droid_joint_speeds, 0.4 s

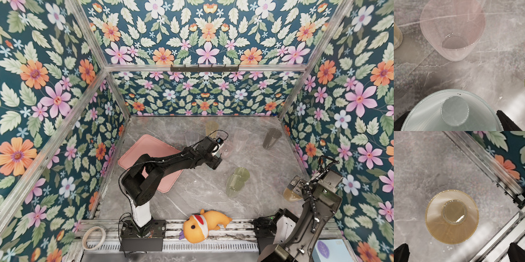R joints -44 35 40 -64 -3 -1, 122 -418 159, 37 -34 -87, -68 -73 0, 93. L joints -45 104 68 -14 1 0, 329 -33 107, 43 -46 -78, -73 -69 0, 80. Camera -119 63 888, 63 0 -78, -1 -100 0

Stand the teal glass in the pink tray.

[0.00, 0.00, 0.00, 0.00, 0.00, 0.00, 0.00, 0.00, 0.00, 0.00, 0.00, 0.00, -0.01, 0.22]
